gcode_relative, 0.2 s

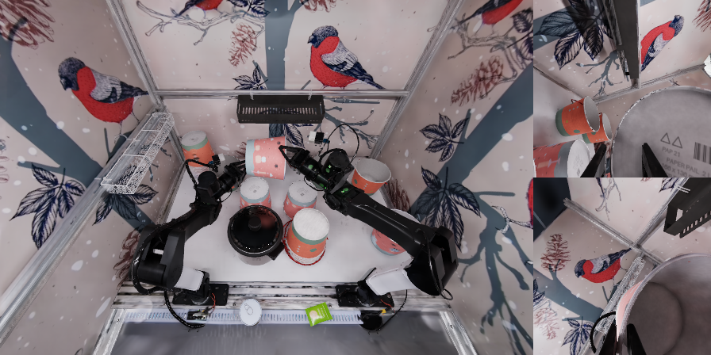R 349 7 417, 62 77 17, 49 -21 -84, 7. L 398 140 296, 74 -67 12, -27 -13 96, 27. Camera -152 55 849, 66 1 -75, 1 -100 0

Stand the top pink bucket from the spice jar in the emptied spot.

T1 G91 G1 X0.6 Y-1.2 Z-0.1 A0.0 B0.0 C0.0 S3.2
T2 G91 G1 X-0.3 Y1.1 Z0.2 A0.0 B-0.3 C-0.1 S27.1
